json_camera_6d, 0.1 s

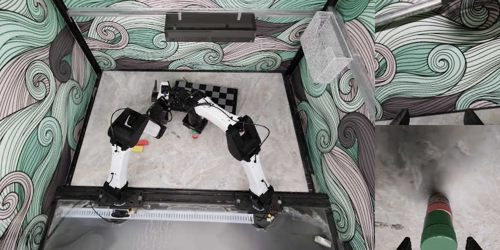R 37 22 1027, 3 48 88, 84 46 -27, 52. L -124 -203 1025, -4 -97 24, 97 2 24, 52. Camera 995, -2 -46 -89
{"right": {"position": [0.037, 0.022, 1.027], "rotation": [0.534, -0.749, 0.392, 0.845, 0.459, -0.274], "gripper": 0.052}, "left": {"position": [-0.124, -0.203, 1.025], "rotation": [0.240, -0.241, -0.940, 0.970, 0.021, 0.242], "gripper": 0.052}}

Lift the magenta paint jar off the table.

{"right": {"position": [0.046, 0.004, 0.998], "rotation": [0.535, -0.748, 0.392, 0.845, 0.460, -0.275], "gripper": 0.052}, "left": {"position": [-0.124, -0.203, 1.025], "rotation": [0.239, -0.243, -0.940, 0.970, 0.022, 0.241], "gripper": 0.052}}
